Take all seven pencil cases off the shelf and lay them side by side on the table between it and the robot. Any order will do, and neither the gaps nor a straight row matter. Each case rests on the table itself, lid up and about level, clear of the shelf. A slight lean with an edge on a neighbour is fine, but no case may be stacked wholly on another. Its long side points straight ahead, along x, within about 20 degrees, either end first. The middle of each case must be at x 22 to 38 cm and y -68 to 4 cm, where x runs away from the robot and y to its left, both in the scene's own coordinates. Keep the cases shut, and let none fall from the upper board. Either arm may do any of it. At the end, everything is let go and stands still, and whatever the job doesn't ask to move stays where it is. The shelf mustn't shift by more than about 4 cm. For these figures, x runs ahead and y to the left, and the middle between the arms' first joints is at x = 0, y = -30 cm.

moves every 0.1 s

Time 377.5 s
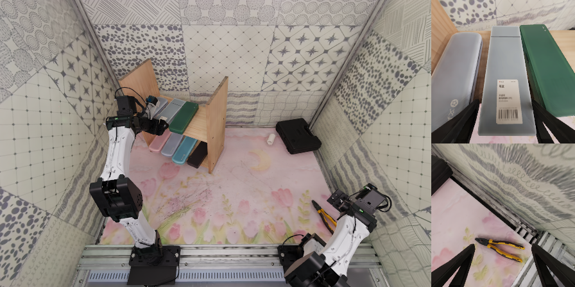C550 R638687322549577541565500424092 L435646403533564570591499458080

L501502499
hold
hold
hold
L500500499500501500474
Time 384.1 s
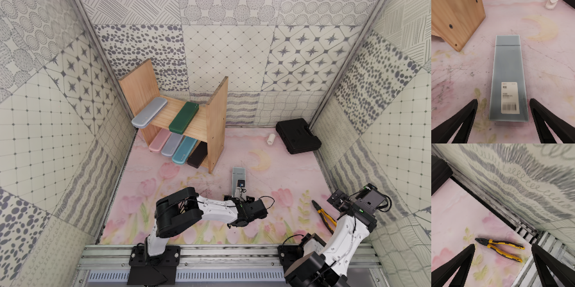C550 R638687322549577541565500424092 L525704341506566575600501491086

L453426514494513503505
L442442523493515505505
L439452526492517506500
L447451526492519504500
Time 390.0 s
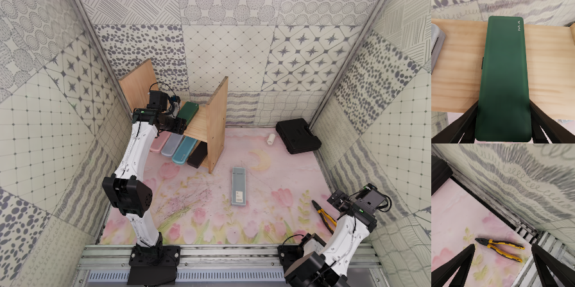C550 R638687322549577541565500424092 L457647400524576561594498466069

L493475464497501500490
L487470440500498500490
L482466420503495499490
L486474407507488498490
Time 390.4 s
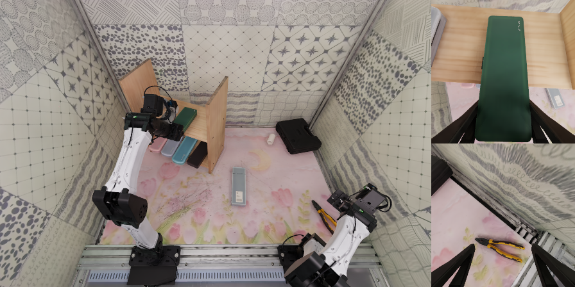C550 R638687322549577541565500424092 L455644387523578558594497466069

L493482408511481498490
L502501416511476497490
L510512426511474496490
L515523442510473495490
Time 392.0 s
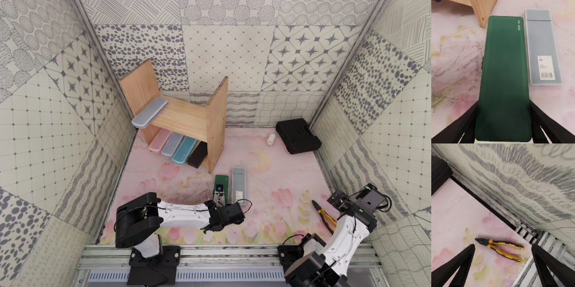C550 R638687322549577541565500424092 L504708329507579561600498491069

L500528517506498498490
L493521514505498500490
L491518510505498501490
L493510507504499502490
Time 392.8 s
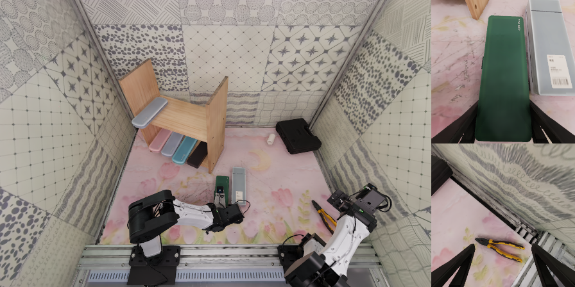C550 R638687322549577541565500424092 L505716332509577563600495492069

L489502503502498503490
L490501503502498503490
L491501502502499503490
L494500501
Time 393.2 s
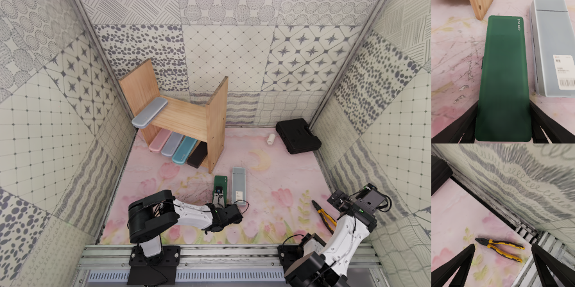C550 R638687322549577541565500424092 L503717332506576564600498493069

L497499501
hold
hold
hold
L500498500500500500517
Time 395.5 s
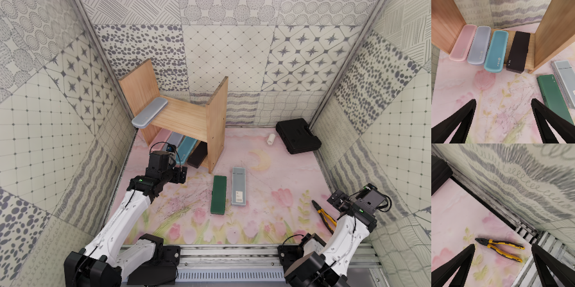C550 R638687322549577541565500424092 L452671361515569571597502477090

L466458542507523494500
L464456541507522494500
L462454541508521494500
L461454541508520493500
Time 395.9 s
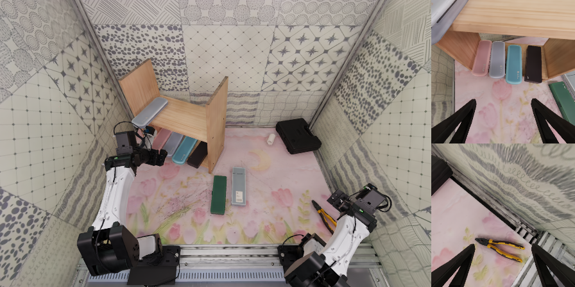C550 R638687322549577541565500424092 L431659375522566572596501470090

L460457539507518493500
L462460537506517493500
L464463536506515493500
L473469530505513493500
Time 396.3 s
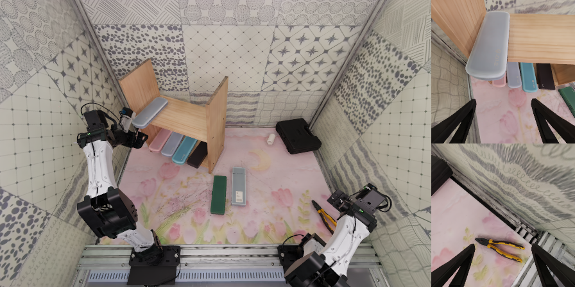C550 R638687322549577541565500424092 L413648387527563573594501465090

L480476525505510494500
L492482516505508495500
L498485512505506496500
L504489508505506496500
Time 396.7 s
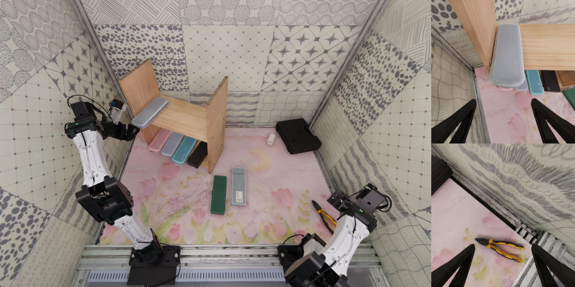C550 R638687322549577541565500424092 L404642393529561574593501463090

L506491508505505495500
L507495507504505495500
L507496507504505495500
L507496508504505495500
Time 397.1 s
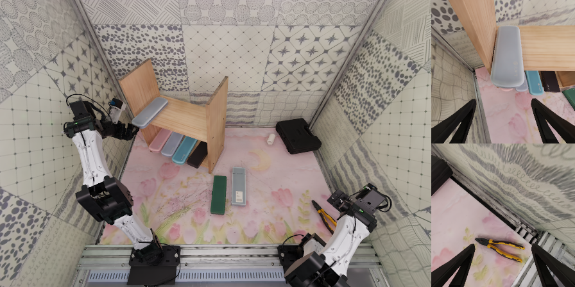C550 R638687322549577541565500424092 L404641393529561574593501462090

L507496508504505495500
L506496507503504496500
L504495505503503497500
L503494504503502499500
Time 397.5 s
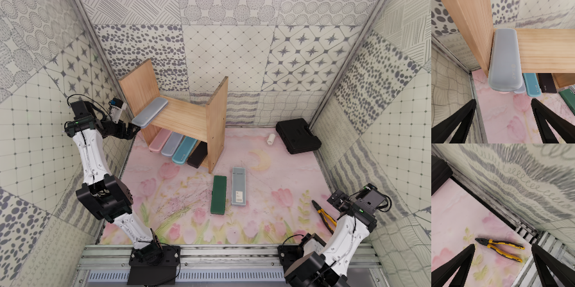C550 R638687322549577541565500424092 L406641395534558574591498459090

L502495502
L500497502
L500498501
hold
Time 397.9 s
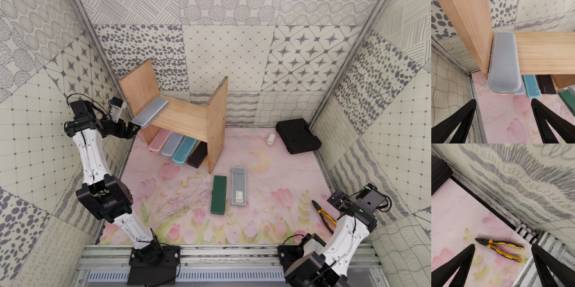C550 R638687322549577541565500424092 L406640395535557574591499458090

hold
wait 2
L501506507
L503512513501500501500
L505517517
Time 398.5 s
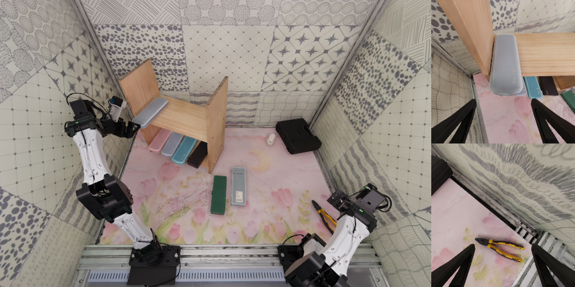C550 R638687322549577541565500424092 L406640397534555576591501458090

L508523518498499500500
L508521519496499499500
L506517520496498500500
L505513520496497500500
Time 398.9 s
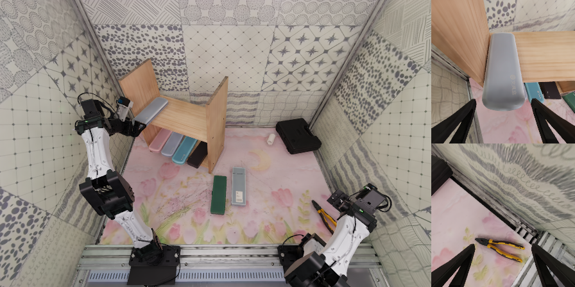C550 R638687322549577541565500424092 L410645403537556574590499456090

L505507519498497501500
L504502516
L503502514
L500504509
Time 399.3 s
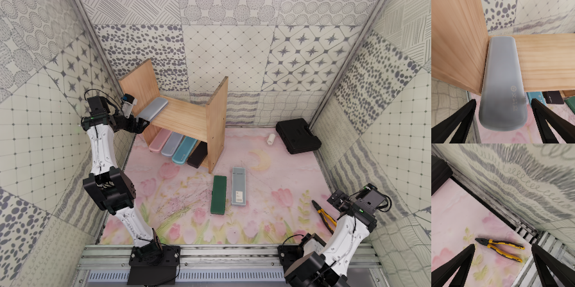C550 R638687322549577541565500424092 L412645407536556574590500456090

L498505506498497500500
L497506503498498500500
L496505502
L497506502
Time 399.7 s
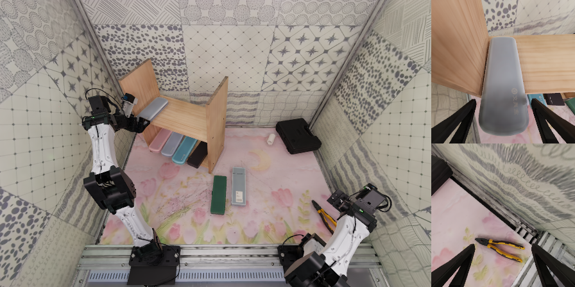C550 R638687322549577541565500424092 L412645408536556574590500456090

L498505502
L498505501
L498503500
L499502500
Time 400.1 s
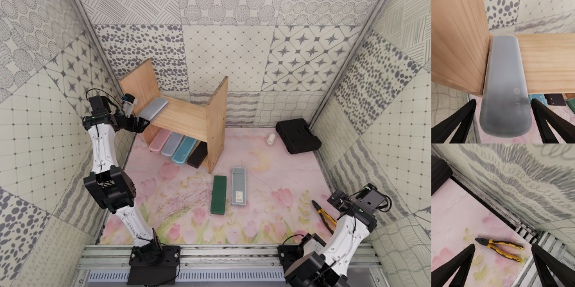C550 R638687322549577541565500424092 L412646409535557574590500457090

hold
hold
hold
hold
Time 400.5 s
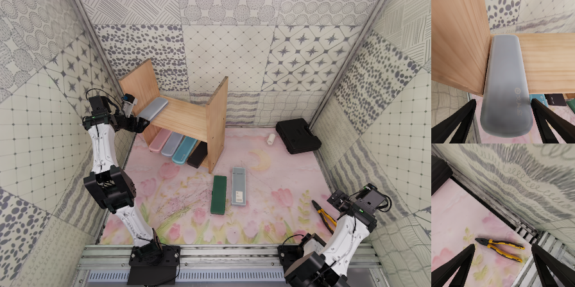C550 R638687322549577541565500424092 L412646409535557574591500458090

L501501500500500500467
L501501500500500500467
L500501499500500500482
L501501499500500500484
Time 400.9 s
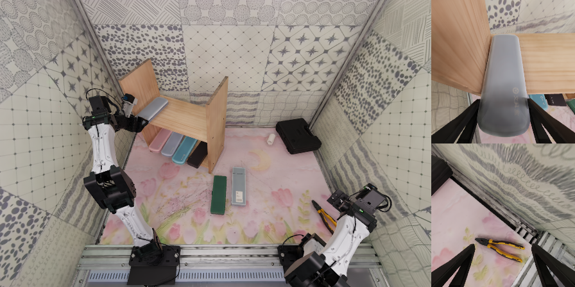C550 R638687322549577541565500424092 L412646409535557574591500458075

L501501499500500500484
L501501499500500500484
L500484484499502500490
L500467468499503500490
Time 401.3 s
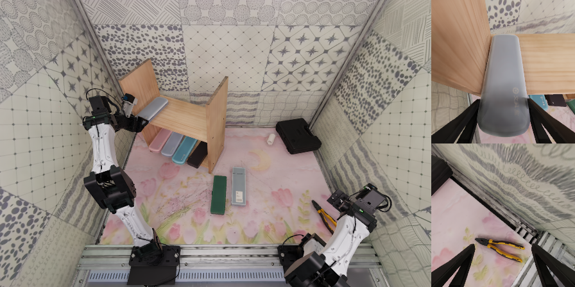C550 R638687322549577541565500424092 L412645408535558574591499458075

L497465451
L493468440
L507476425503500500490
L526479417505499501490
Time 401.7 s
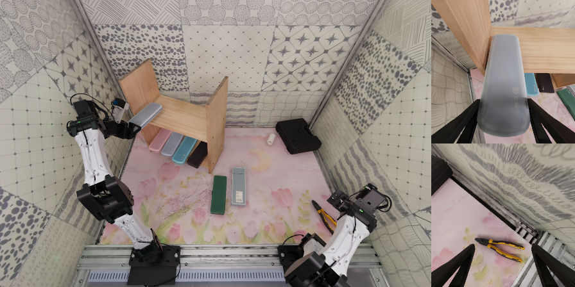C550 R638687322549577541565500424092 L409642390533561572592496461075

L547483418506498500490
L554481427509497501490
L555490435508494500490
L553499440505491499490
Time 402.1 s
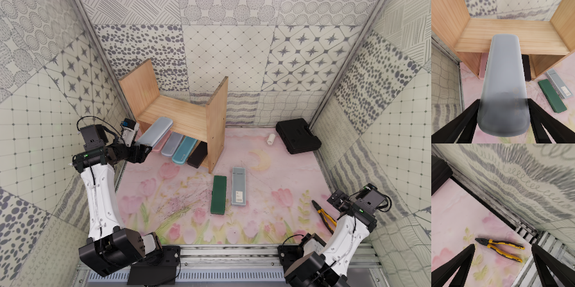C550 R638687322549577541565500424092 L426641366532559574592497462075

L546504444504486499490
L541506447504482498490
L535506454505478498490
L530506461506475497490
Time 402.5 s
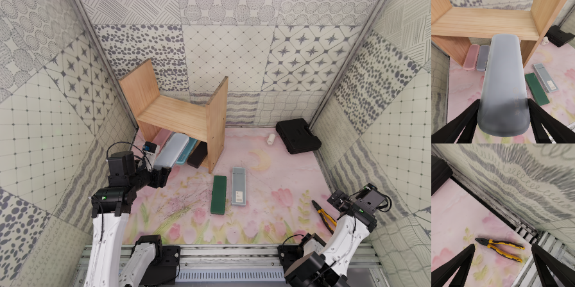C550 R638687322549577541565500424092 L449647343529558576594498466075

L528508475507475497490
L527509487507474497490
L536510494507475495490
L547507494509478492490
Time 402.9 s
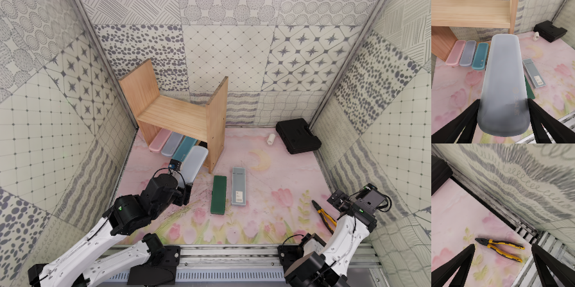C550 R638687322549577541565500424092 L470654332528559576594500465075

L564509494508483489490
L577510496506487486490
L583512506504489487490
L587514512503492488490
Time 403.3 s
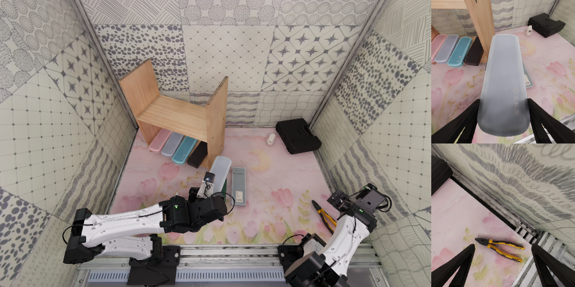C550 R638687322549577541565500424092 L497667328525560576595502468075

L586511518504493489490
L587507519505494489490
L585510519505494491490
L583513520504494493490
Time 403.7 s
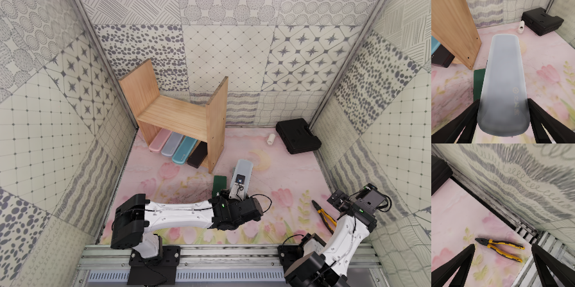C550 R638687322549577541565500424092 L525679332523561576596500471075

L579516520504494496490
L577518520504494497490
L574521520504494499490
L572524520504494501490
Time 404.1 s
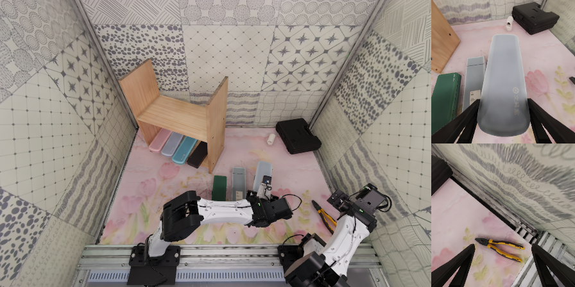C550 R638687322549577541565500424092 L552690337522561576596498473075

L566529520504494502490
L561534520504495503490
L543540520504496503490
L530544520504496503490
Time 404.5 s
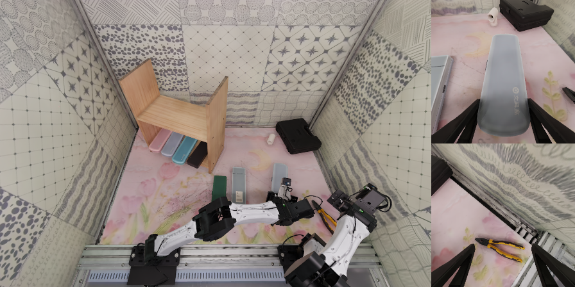C550 R638687322549577541565500424092 L575704342522561577597497475075

L510538519504496503490
L503529519504497501490
L496518518504497501490
L495512517504497500490
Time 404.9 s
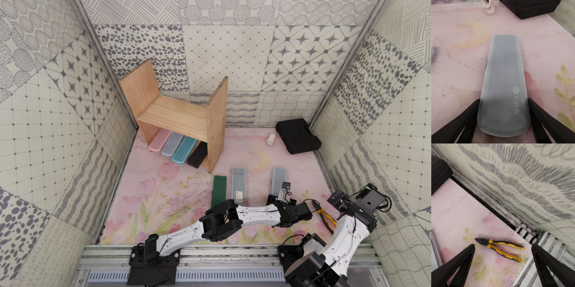C550 R638687322549577541565500424092 L578714344521561577597497476075

L496506513504497501490
L496503510504498502490
L496502508503498503490
L496502508503498503490
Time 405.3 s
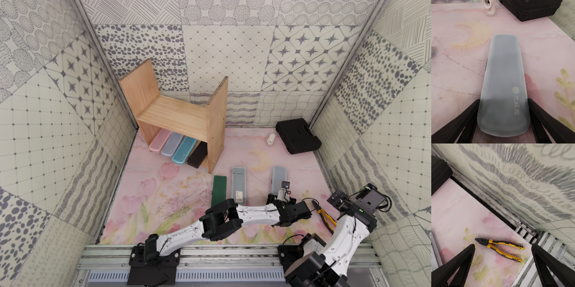C550 R638687322549577541565500424092 L578715345521560577597496477075

L495502508503498503490
L495502508503498503490
L496502508503498503490
L495502508503498503490
L496501507503498503490
L496500506502499503490
L497499505
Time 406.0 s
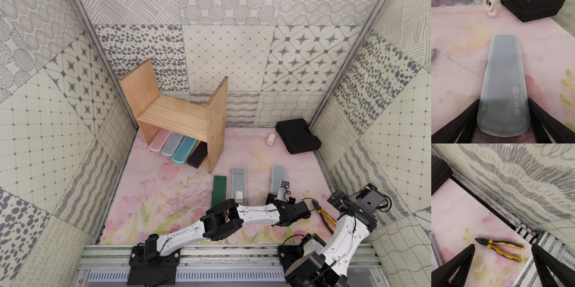C550 R638687322549577541565500424092 L577716346519558579597498478075

L497499502
L498498500
L500498499
L501498499
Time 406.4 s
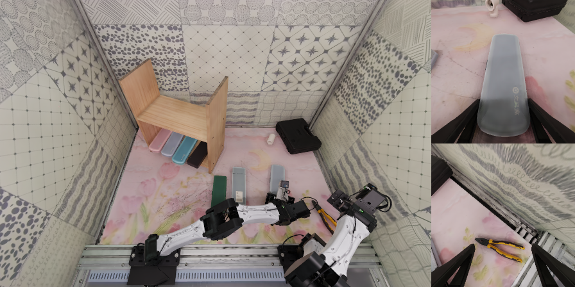C550 R638687322549577541565500424092 L576716347518558579598500478075

L501498498
L501498499
hold
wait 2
L501499499500500499516
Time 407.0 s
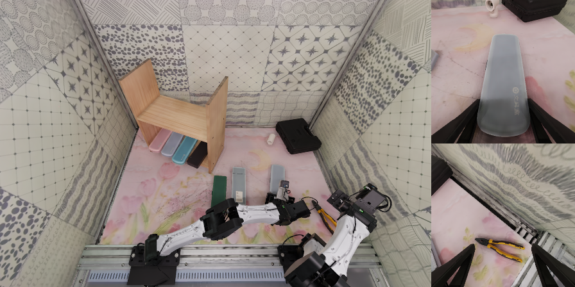C550 R638687322549577541565500424092 L576716347518558579598500478076

L500499499500500499516
L500499500500500499513
hold
hold
